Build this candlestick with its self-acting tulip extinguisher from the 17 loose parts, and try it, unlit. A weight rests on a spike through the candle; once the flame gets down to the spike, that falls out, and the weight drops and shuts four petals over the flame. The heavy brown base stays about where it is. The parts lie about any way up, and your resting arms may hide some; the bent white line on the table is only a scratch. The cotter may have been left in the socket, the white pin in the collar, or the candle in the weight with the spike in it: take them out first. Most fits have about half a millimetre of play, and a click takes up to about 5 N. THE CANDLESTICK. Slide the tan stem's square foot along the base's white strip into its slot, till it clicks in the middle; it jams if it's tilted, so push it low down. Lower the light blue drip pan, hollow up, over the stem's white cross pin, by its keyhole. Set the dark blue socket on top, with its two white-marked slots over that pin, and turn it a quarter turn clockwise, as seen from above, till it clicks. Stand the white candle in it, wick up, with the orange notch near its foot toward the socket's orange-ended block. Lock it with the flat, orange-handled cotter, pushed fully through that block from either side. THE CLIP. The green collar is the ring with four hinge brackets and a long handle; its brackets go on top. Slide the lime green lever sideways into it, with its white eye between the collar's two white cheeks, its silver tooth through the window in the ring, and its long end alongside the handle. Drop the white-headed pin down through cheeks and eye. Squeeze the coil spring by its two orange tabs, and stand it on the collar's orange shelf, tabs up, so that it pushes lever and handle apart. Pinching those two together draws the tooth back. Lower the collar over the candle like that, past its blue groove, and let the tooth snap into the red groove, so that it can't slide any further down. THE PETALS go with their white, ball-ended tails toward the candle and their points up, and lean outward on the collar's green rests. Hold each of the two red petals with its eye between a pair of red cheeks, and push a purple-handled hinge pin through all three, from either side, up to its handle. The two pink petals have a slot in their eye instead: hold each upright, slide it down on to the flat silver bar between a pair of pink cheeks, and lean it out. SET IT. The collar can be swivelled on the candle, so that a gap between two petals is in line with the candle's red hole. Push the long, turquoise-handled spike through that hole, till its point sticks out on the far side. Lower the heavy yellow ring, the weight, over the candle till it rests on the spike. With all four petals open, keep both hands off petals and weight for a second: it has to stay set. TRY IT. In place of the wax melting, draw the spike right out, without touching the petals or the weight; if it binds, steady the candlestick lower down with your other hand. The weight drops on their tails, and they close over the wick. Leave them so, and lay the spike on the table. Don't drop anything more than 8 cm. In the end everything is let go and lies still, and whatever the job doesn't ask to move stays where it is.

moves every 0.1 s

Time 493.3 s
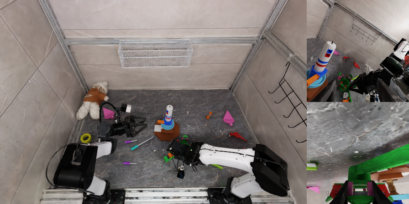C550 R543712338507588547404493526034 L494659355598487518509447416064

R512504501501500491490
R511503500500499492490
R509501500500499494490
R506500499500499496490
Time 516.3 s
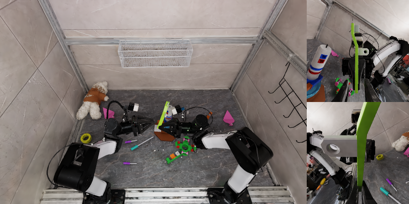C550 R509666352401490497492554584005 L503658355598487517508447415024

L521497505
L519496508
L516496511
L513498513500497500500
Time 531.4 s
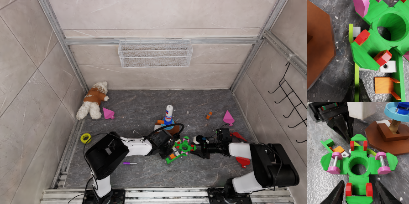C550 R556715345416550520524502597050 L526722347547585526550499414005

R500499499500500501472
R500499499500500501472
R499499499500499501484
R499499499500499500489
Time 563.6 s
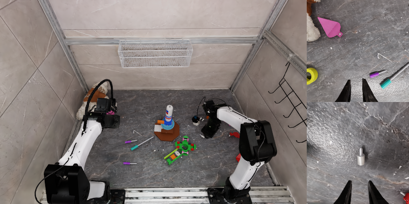C550 R585714364502600497569500573026 L447684370504587549599502490018

R491493516522497524500
R490493516522497524500
R491494515522496524500
R491496516523496524500
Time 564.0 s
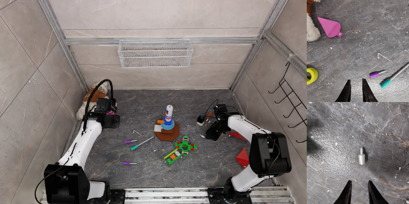C550 R585713363483597514569502572026 L447684370504587549599502490018

R491497517524496524500
R491498517524496524505
R491497519525495524505
R492496520527495524500
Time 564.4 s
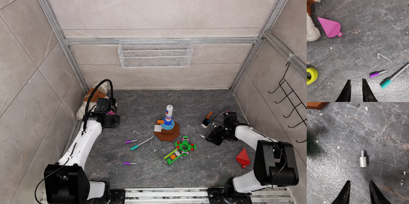C550 R586716362464588529570505571030 L447684370504587549599502490018

R492494519528495524500
R493492519528495524500
R493489520529495523500
R494488519530495523500
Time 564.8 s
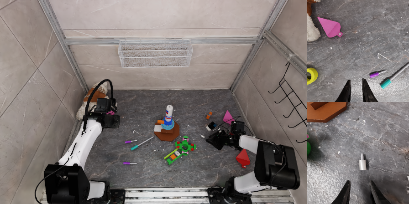C550 R586718362449575543570506571030 L447684370504587549599502490018

R495490517529495523500
R495490515522495517500
R495486515518495510500
R495483515514495506500
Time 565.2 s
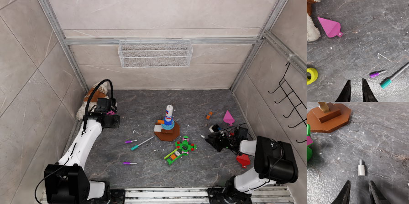C550 R585718364438557555568504573030 L447684370504587549599502490018

R496487511510496504500
R497492507507497504500
R497493506505497504500
R498496504504498503500
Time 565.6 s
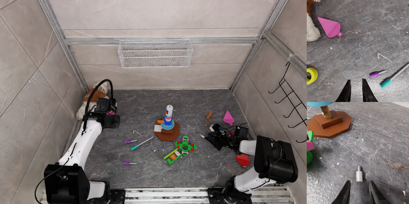C550 R584716365436552556566501575030 L447684370504587549599502490018

R499498502502499502500
R501498502
hold
hold
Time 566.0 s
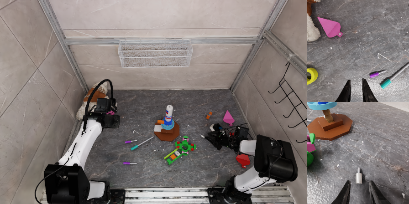C550 R584715366434550557566501575030 L447684370504587549599502490018

hold
hold
R497507502
R495512503
R494512503
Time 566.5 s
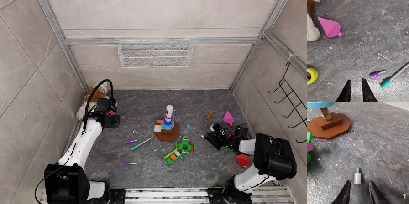C550 R584717366434550557566502575030 L447684370504587549599502490018

R494511503
R494510503
R495511503
R497509501
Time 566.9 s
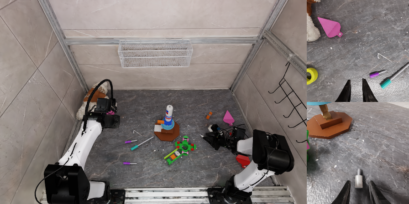C550 R583719367433549556566502576030 L447684370504587549599502490018

R497508502
R497509503
R496512502
R497512501498501498500
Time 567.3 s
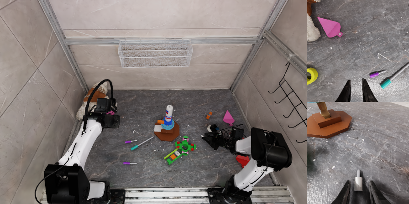C550 R582721368433549556565502576030 L447684370504587549599502490018

R498508501
R499505500
R499504500
R499504500
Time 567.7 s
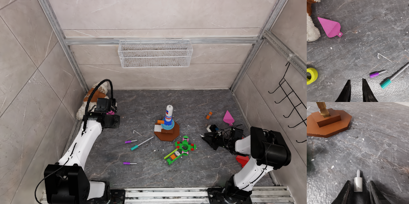C550 R582722368433549557565502576030 L447684370504587549599502490018

R499504499
R499504499
R499503499
R500502499
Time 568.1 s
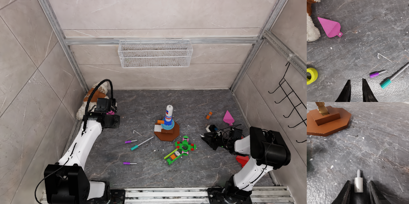C550 R581723368435550557566501575030 L447684370504587549599502490018

hold
hold
hold
hold
R500500500500500500470
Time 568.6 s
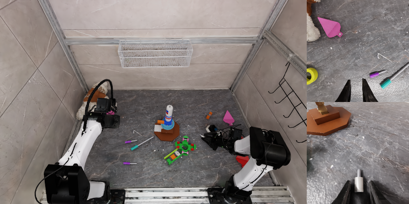C550 R581723368435551557566501575022 L447684370504587549599502490018

R500500500500500500470
R500500500500500500487
R500500500500500500489
R500500500500500500489
R500500500500500500489
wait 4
R499489500
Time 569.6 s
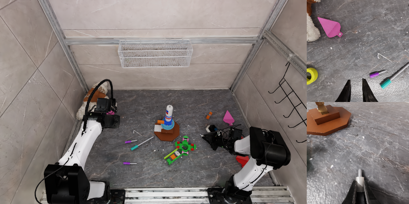C550 R581723368435551556566502575012 L447684370504587549599502490018

R499477500
R483467501500495494490
R468462504500490488490
R457464502498486484490
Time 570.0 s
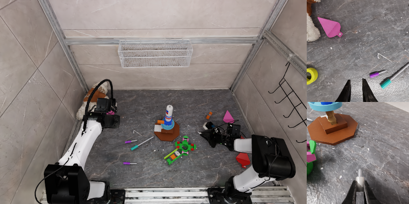C550 R574713369434553553560496580012 L447684370504587549599502490018

R457471496496487481490
R461476487495488479490
R463477480496488478490
R469478477497488478490
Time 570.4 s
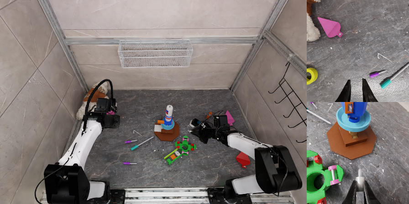C550 R557704366437566541544487589012 L447684370504587549599502490018

R474479476498489479490
R483483479498492482490
R486483477499492482490
R486480474500492482490
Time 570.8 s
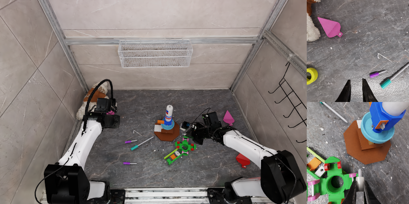C550 R548700358445577531530483594012 L447684370504587549599502490018

R488479478501492484490
R489476476503491484490
R491475474503491482490
R494478476503492485490
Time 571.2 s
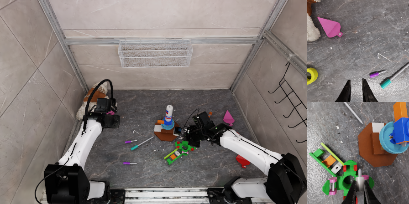C550 R541695350454585526516479596012 L447684370504587549599502490018

R496479478504491483490
R499482478503490481490
R497485480503488478490
R497490482502487477490
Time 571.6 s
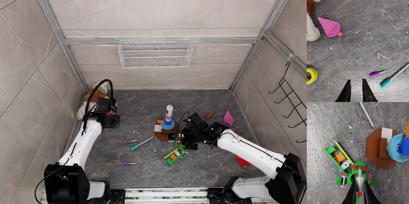C550 R537690343463590524503475597012 L447684370504587549599502490018

R503501488501488474490
R506505490500489473490
R508506494501490473490
R508506497501490473490
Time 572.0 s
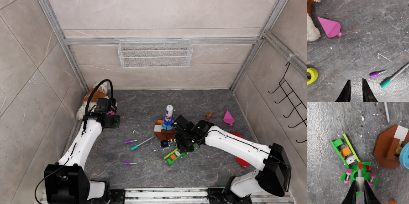C550 R535694339485597520484478596012 L447684370504587549599502490018

R509507499501490472490
R510507501501490472490
R511506499501490472490
R511504497501490472490
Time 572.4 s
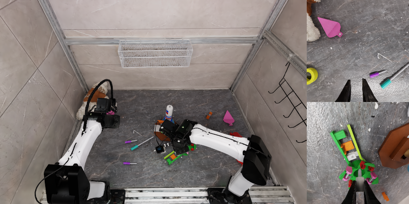C550 R534698339505598519472483594012 L447684370504587549599502490018

R512505496500490471490
R512507497500489471490
R514512500499490473490
R514513503499490476490
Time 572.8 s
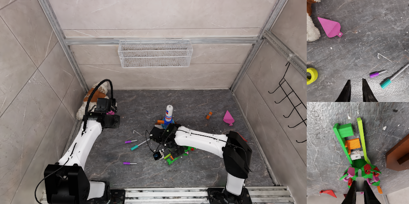C550 R534704338527594520460492591012 L447684370504587549599502490018

R513511506499491480490
R510505505500492484490
R508502504500494489490
R507500502500495492490
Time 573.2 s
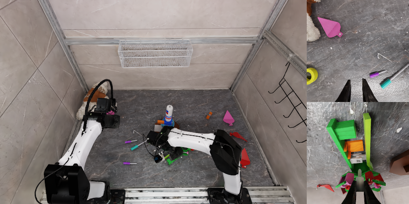C550 R536710339539590521455498589012 L447684370504587549599502490018

R507501501500496494490
R506503501499496494490
R507505500499496494490
R508507500499496493490
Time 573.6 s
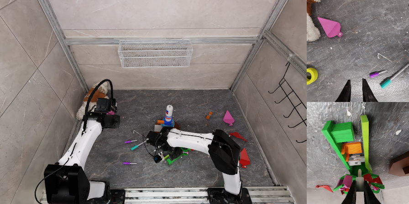C550 R535712340539589522454498589012 L447684370504587549599502490018

R508507499499496493490
R508504499499496494490
R508501499499496494490
R508499499499497494490
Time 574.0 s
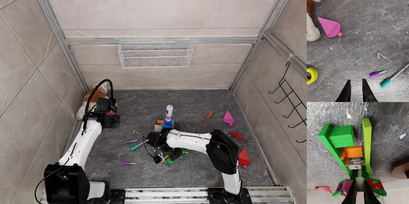C550 R535714340539589522454498589012 L447684370504587549599502490018

R508498499499497494490
R508497499499497494490
R508497499499497494490
R507497498498497495490
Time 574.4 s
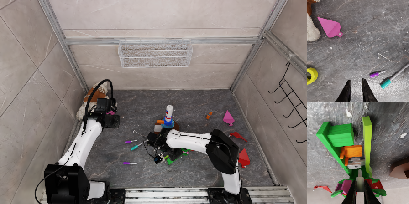C550 R536714340540589523453499588012 L447684370504587549599502490018

R506498498498498496490
R505498498499499497490
R503498499
hold
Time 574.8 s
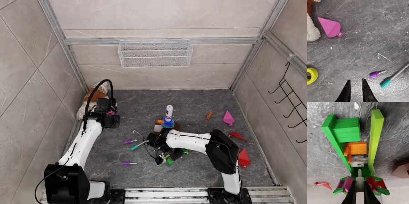C550 R537714340543587523451501587012 L447684370504587549599502490018

hold
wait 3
R499503501501500500490
R500506501502499499490
R500506501
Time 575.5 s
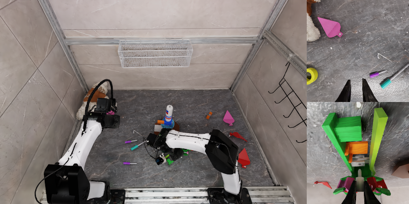C550 R538714340544587523451502587012 L447684370504587549599502490018

R500508501
R500510501
R500510501
R499508501
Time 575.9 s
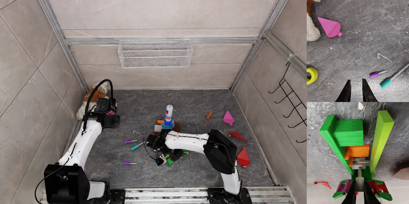C550 R538715340545586524450502587012 L447684370504587549599502490018

R499506501
R499504501
R499504501
R500504501
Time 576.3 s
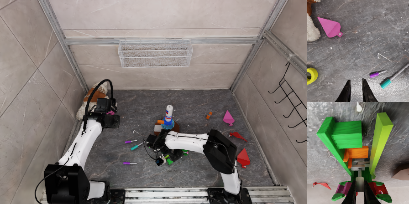C550 R538716340544586524450501587012 L447684370504587549599502490018

R500503500
R500502500
hold
hold
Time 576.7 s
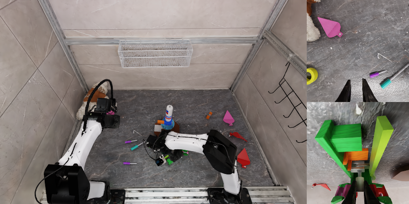C550 R537717340544586524450501587012 L447684370504587549599502490018

hold
R500502500
R500505500
R500507501
R500509501
R500506501
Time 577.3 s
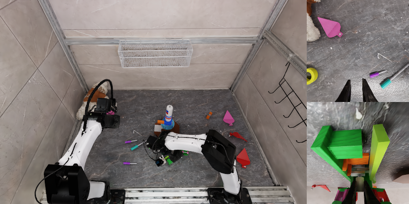C550 R538718340544586525450501587012 L447684370504587549599502490018

R500503501
hold
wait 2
R500500500500501500514
R500500500500501500510
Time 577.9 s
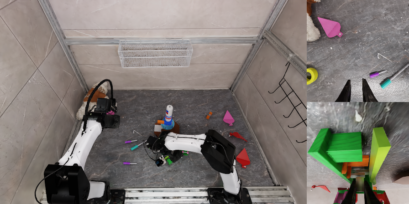C550 R537719340544586525450501587017 L447684370504587549599502490018

R500500500500501500508
hold
hold
hold
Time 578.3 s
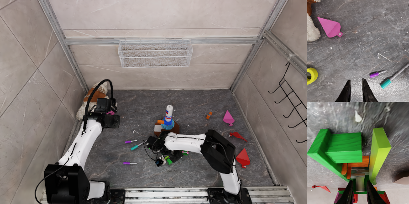C550 R538719340544586525451501587022 L447684370504587549599502490018

hold
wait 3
R496490498
R493481496
R495470498497503506500
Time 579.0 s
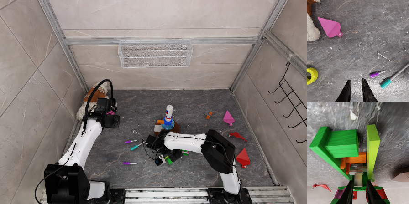C550 R536717340544586525451500587022 L447684370504587549599502490018

R499464498495506512500
R509461500493511517508
R514457505494514521508
R522462510496517520510
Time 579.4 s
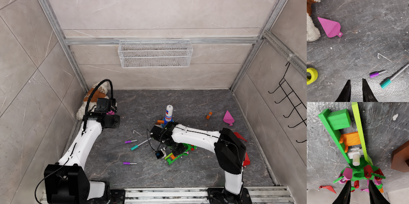C550 R539707343534593517463497593030 L447684370504587549599502490018

R528471512497517518506
R521484505497512512500
R523491506497512509506
R525493510497513509506
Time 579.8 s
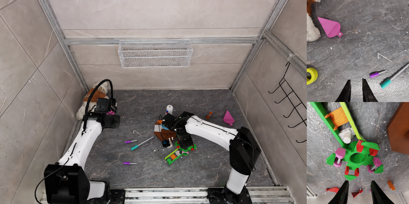C550 R548702348527596510480495598037 L447684370504587549599502490018

R522494509498512509500
R526493515499514510505
R525494518499514511505
R519495516499512511500
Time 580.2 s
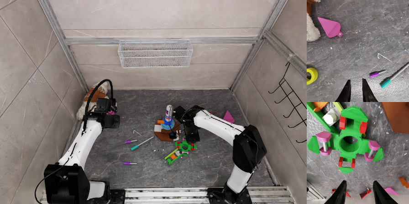C550 R557701352524597504495497600043 L447684370504587549599502490018

R519495523500511513506
R516495528501510516506
R510495529502508516500
R511495535503508517506
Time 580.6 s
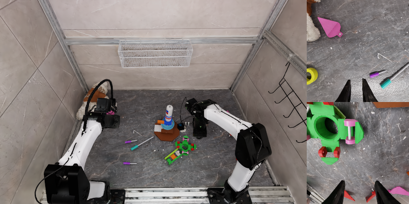C550 R568701361514599499515499599049 L447684370504587549599502490018

R508498538503508517506
R507500537503507517500
R511501538504509516506
R513500538504509516506
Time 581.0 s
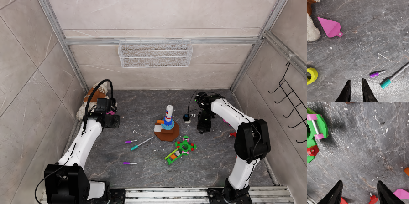C550 R573702369504600498526501597056 L447684370504587549599502490018

R512499538504509515500
R515500539505510514507
R516500539505510513506
R518500539506510513500
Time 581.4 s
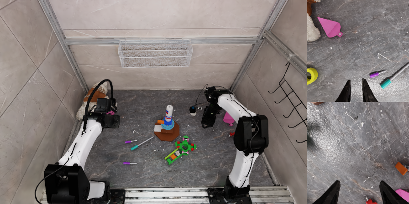C550 R582704381493600499541503591064 L447684370504587549599502490018

R520499541507511512505
R520499540507511511505
R520498542508511510500
R511497532507508508500
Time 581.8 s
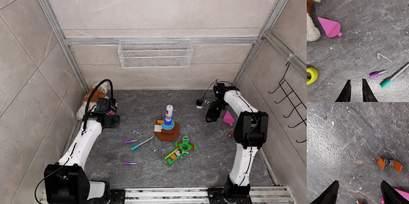C550 R591705392487599504552503585068 L447684370504587549599502490018

R511497529507508508500
R512497527507507508500
R513497530508507508500
R514498528507507507500
